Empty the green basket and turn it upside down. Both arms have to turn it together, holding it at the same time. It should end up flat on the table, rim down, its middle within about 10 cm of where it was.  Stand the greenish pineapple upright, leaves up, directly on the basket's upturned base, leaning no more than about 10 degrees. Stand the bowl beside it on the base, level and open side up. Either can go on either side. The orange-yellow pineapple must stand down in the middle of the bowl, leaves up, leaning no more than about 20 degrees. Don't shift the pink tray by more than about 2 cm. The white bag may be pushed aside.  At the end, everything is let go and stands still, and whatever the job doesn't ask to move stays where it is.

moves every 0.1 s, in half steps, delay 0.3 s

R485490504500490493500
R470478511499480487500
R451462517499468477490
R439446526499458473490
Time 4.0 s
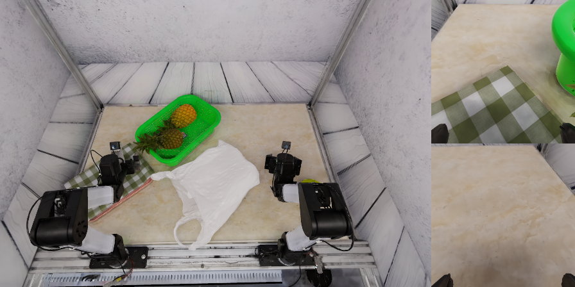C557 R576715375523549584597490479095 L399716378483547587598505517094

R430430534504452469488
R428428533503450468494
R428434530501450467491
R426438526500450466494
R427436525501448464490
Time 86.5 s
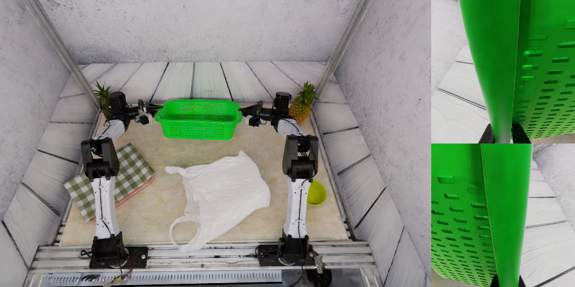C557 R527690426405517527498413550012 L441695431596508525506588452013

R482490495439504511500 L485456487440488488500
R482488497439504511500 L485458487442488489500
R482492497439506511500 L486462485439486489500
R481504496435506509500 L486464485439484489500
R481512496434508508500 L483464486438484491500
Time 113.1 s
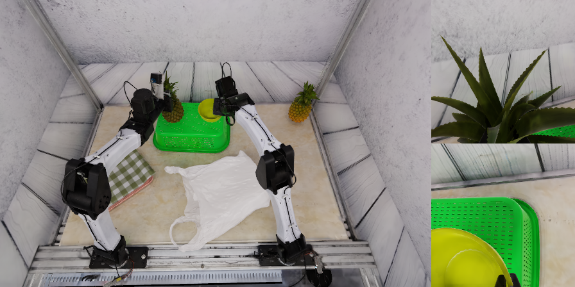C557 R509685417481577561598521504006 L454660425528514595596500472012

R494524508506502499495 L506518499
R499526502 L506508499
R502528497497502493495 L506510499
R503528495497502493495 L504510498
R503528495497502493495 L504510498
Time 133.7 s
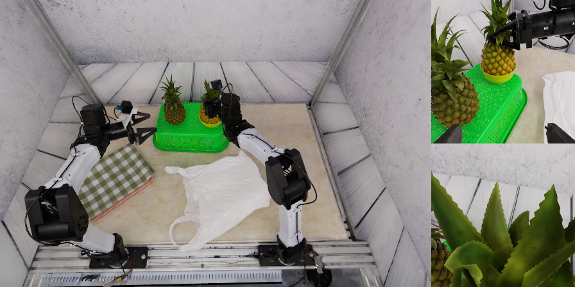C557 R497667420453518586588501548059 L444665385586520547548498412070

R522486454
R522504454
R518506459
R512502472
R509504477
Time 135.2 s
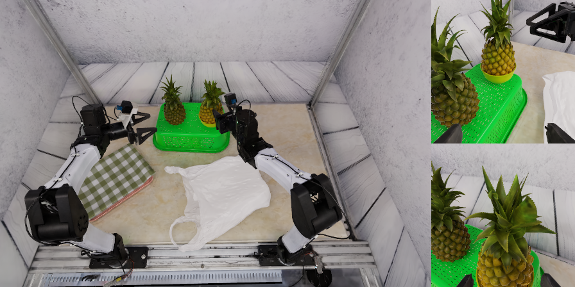C557 R508661399452516586588501548059 L444665385586520547548498412070

R498516499
R498514499
R500512500
R500512500
R500510500
R500508500
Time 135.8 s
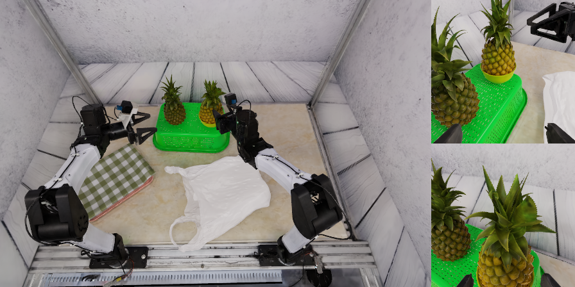C557 R508661399452516586588501548059 L444665385586520547548498412070

R500508500
R500504500
hold
hold
hold
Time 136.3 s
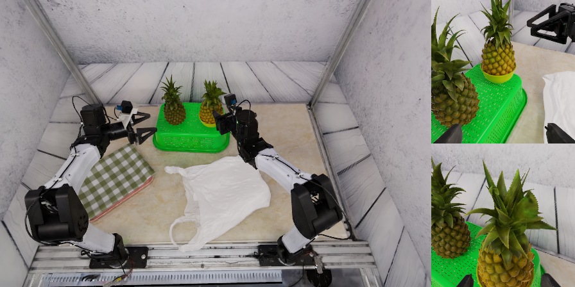C557 R508662399452517586587501549059 L444665385586520547548498412070

hold
hold
hold
hold
hold
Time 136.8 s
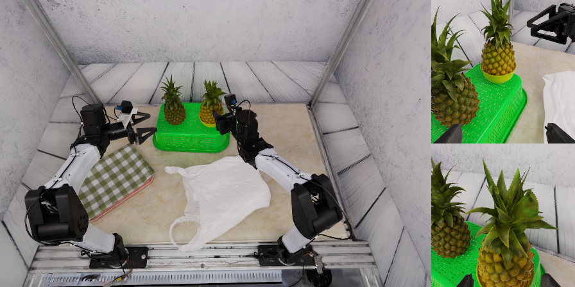C557 R508662399452518586587501549059 L444665385586520547548498412070

hold
hold
hold
hold
hold
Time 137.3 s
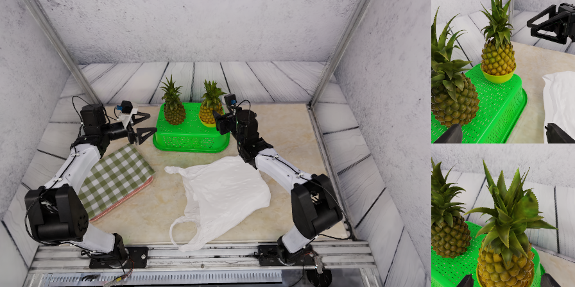C557 R508662399452518586587501549059 L444665385586520547548498412070

hold
hold
hold
hold
hold
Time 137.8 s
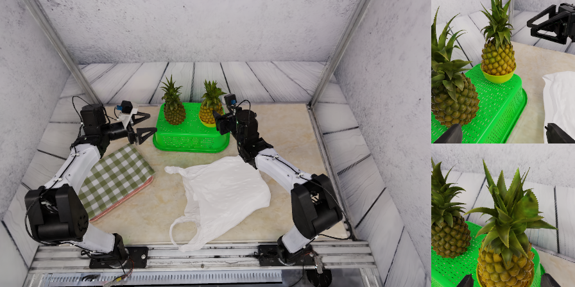C557 R508662399452518586587501549059 L444665385586520547548498412070

done
